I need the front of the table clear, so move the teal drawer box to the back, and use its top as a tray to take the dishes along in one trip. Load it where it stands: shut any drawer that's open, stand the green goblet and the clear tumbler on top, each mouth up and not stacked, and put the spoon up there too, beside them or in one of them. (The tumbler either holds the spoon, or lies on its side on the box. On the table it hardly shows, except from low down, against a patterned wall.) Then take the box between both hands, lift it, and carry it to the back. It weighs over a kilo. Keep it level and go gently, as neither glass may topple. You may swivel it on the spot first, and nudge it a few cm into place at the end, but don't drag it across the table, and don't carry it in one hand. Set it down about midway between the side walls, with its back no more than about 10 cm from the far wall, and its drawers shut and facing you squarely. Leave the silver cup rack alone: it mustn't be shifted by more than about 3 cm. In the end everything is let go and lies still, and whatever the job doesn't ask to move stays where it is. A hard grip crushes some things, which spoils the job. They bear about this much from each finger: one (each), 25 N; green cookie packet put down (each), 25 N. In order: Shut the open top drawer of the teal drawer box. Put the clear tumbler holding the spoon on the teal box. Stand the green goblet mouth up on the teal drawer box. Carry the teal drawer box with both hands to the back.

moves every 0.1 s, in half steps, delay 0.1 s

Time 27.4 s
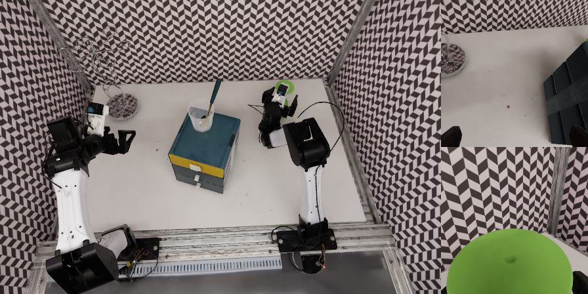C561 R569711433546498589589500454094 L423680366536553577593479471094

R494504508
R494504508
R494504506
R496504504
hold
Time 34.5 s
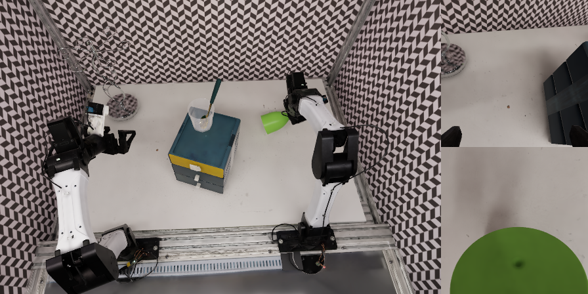C561 R577719409519590538528532410010 L423679366536553577593479471094

R492526464468520542500
R492522466468520542500
R495522476474520539500
R499520488480518533500
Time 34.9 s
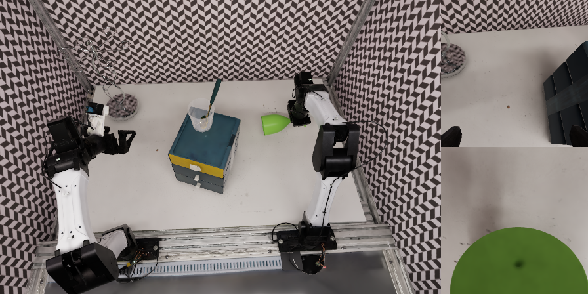C561 R577724406504597524512523404010 L423679366536553577593479471094

R500528492487512519500
R500530496493506510500
R500528498
R502524498
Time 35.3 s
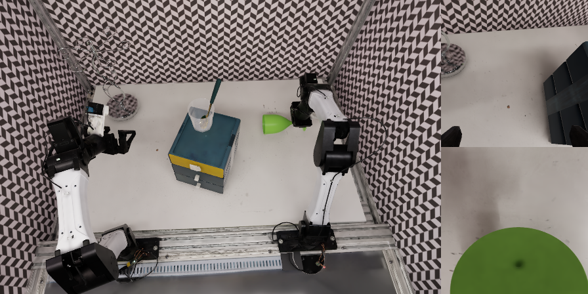C561 R578728406498598520506521402010 L423679366536553577593479471094

R500524494
R502524494496500500500
R503524490
R503522490494500500500
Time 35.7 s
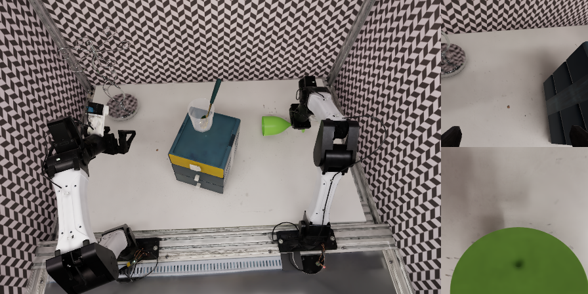C561 R578731406498598520506521402010 L423679366536553577593479471094

R503524488494500500500
R503524488492500500500
R503520488494500500500
R503514490494500500500
